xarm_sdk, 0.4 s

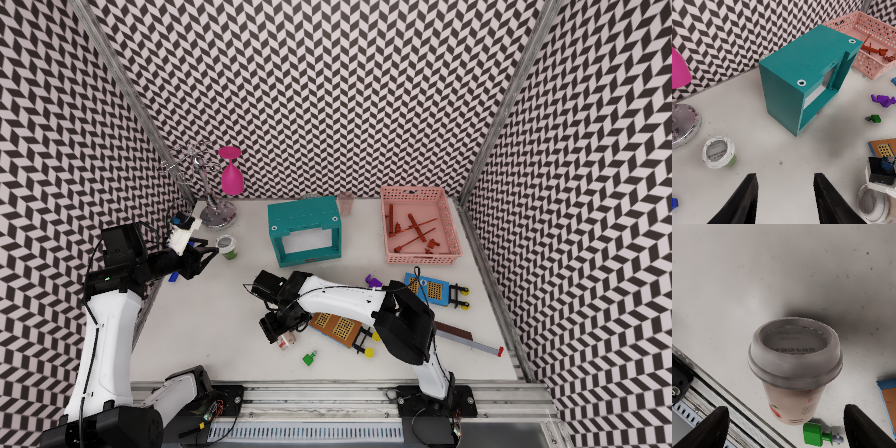R 160 104 79, -6 28 -96, 59 -77 -26, 79. L 295 278 287, 71 -49 -51, -57 -82 0, 38. Camera -119 -55 878, 64 1 -77, 0 -100 -1
right.set_servo_cartesian([159.7, 103.6, 79.2, -164.6, -6.8, 35.5])
right.set_gripper_position(716)
left.set_servo_cartesian([295.5, 277.7, 286.9, -179.8, -59.7, -34.6])
left.set_gripper_position(349)

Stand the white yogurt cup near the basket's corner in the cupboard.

right.set_servo_cartesian([157.0, 106.4, 51.1, -164.7, -6.3, 35.5])
right.set_gripper_position(710)
left.set_servo_cartesian([295.5, 277.7, 287.0, -179.8, -59.7, -34.6])
left.set_gripper_position(352)
